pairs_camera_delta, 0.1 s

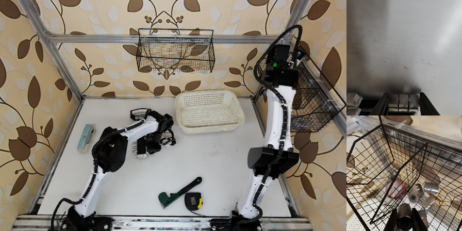R 428 -144 751, 60 -11 79, 62 69 -38, 19. L -117 175 977, -25 61 75, 15 79 -60, 40. Camera 889, -1 -63 -78

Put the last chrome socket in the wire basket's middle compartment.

R: position x=+0 y=+0 z=+0 rotation rx=+0.1 ry=+0.0 rz=+0.0 grip=-18 | L: position x=-6 y=+5 z=-5 rotation rx=-1.6 ry=-1.4 rz=+0.7 grip=-40
